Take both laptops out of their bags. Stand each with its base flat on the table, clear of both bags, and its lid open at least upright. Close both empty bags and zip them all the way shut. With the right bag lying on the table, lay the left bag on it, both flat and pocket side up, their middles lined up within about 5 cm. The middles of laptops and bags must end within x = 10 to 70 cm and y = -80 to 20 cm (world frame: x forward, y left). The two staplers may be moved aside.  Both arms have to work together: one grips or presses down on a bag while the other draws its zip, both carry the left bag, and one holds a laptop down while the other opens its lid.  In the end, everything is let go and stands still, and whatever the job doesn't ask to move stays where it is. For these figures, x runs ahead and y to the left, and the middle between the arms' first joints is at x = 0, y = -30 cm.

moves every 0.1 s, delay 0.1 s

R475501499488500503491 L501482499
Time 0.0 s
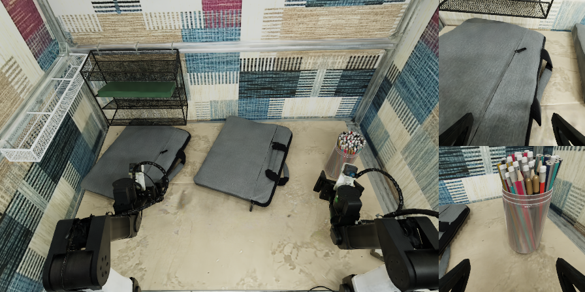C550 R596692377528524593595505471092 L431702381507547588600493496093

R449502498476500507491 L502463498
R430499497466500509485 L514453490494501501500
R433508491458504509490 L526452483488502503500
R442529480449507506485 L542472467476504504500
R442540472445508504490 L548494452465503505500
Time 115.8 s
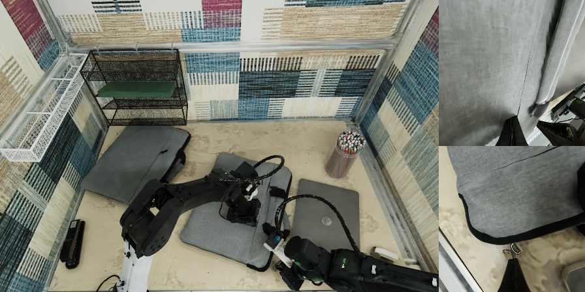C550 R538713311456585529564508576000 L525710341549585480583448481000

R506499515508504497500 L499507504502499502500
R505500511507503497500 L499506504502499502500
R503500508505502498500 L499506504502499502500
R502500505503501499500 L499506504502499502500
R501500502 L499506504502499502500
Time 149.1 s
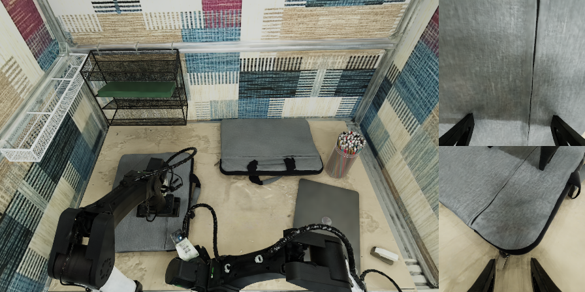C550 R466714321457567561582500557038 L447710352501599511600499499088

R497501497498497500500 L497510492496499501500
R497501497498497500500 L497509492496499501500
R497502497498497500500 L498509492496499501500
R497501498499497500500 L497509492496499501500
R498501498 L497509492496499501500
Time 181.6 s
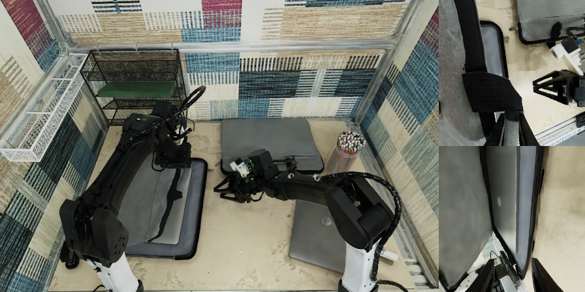C550 R493696364412548504548588495040 L471667371531593521594473481016

L501502505
L501502505
L502502505
L502502504
L502502504
L502502504
L502502503
L502501502
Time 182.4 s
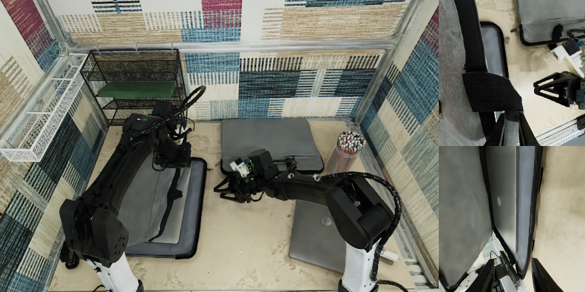C550 R493696364412548504548588495040 L470667372530593522595473482016

L503501502
L503500501
L502500501
L502500500
L502501500
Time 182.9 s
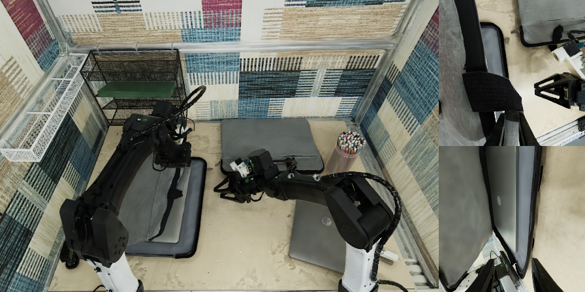C550 R493696364412548504548588495040 L470667373530593523595474481016

L502501500
L502500500
L502500499
L502500499
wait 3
R486505501500501499509
R471510501500501498509
R472512502
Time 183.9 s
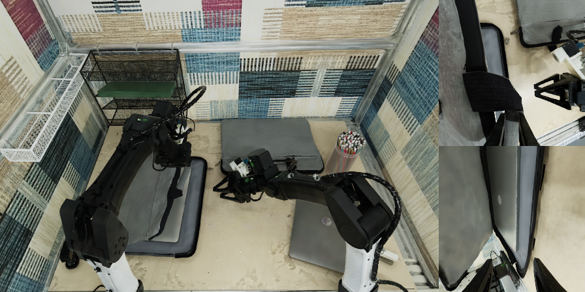C550 R492696364412547504547588496046 L471667373531592523594474480016

R467518502499502496508
R467521505499504496508
R473517507499505496500
R474517504499504496505
R476517505499504495505
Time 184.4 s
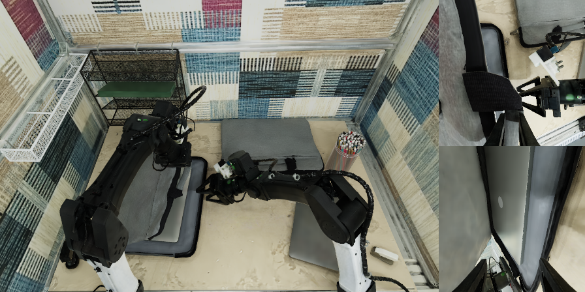C550 R478700364413550503550587497058 L471667373531592523594473480016

R472519506499504495507
R471523503498504493505
R479527501497504493500
R486528501497504494500
R493529502497504495500
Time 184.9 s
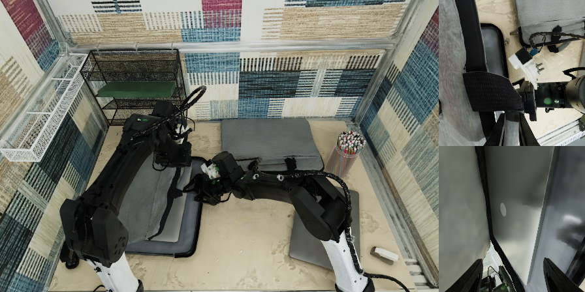C550 R467703365415552504552585498065 L471667373531592523594473480016

R495528502498504496500
R494526501498503497500
R492523501499503498500
R492517502
R494512502
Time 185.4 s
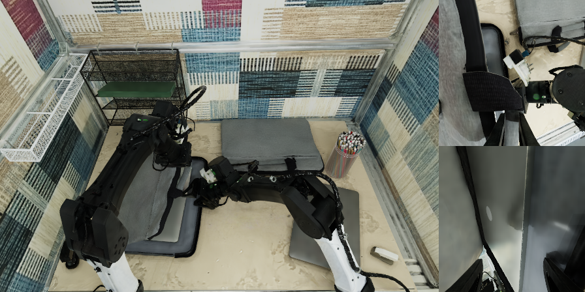C550 R466710365417556503555583495065 L471667373531592523594473480016

R490508503
R486509502501502500500
R482509502
R482511501500502500500
R483511501
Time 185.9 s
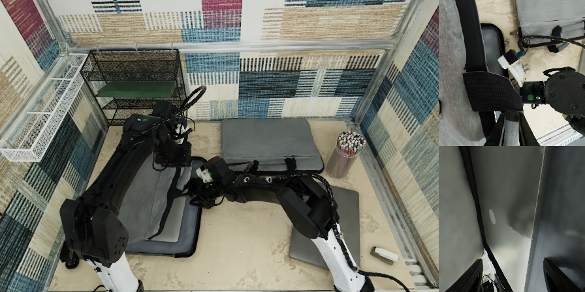C550 R462709366416554504554584497065 L471667373531592523594473480016

R483512502499503500500
R488512502499503500500
R489512501499503500500
R488512500
R485512500
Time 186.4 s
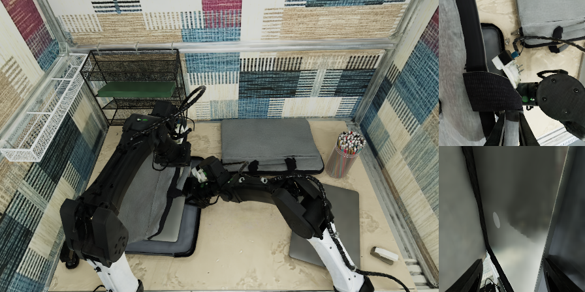C550 R458709367415553504553585496065 L470667373530592523594474480016

R484513499 L501500498
R484513498 L503499497
R483513497 L504498497
R484513497 L505497496
R486514496 L506497496
